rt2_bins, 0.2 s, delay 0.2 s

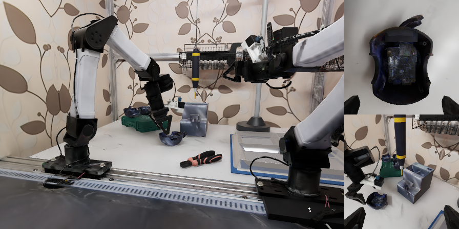R 274 -155 289, 69 71 -14, 72 -69 -2, 97. L 304 123 71, 14 -22 -97, -85 -53 0, 96. Camera -508 -114 287, 96 23 -18, 24 -97 0

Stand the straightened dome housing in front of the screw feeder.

0 128 128 128 128 128 128 0 129 127 120 128 128 128 1
